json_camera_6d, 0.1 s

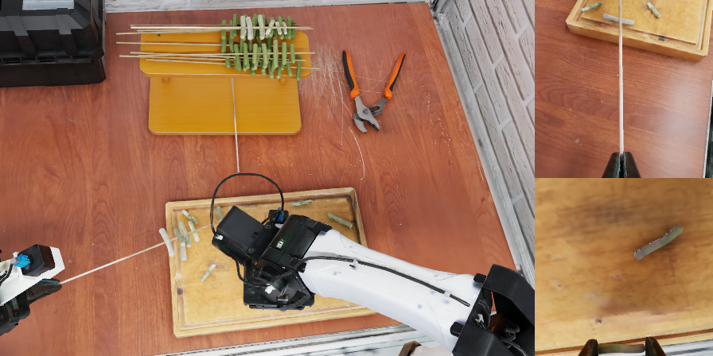R 10 188 814, -8 42 90, 100 4 7, 31. L -316 158 738, 56 4 83, 42 85 -33, 1. Camera 872, 10 -40 -91
{"right": {"position": [0.010, 0.188, 0.814], "rotation": [0.005, -0.907, 0.421, 0.997, 0.039, 0.072], "gripper": 0.031}, "left": {"position": [-0.316, 0.158, 0.738], "rotation": [0.714, -0.530, -0.458, 0.418, 0.847, -0.329], "gripper": 0.001}}

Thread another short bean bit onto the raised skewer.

{"right": {"position": [0.009, 0.145, 0.782], "rotation": [-0.312, -0.879, 0.361, 0.945, -0.249, 0.210], "gripper": 0.027}, "left": {"position": [-0.316, 0.158, 0.738], "rotation": [0.713, -0.530, -0.460, 0.418, 0.847, -0.329], "gripper": 0.000}}
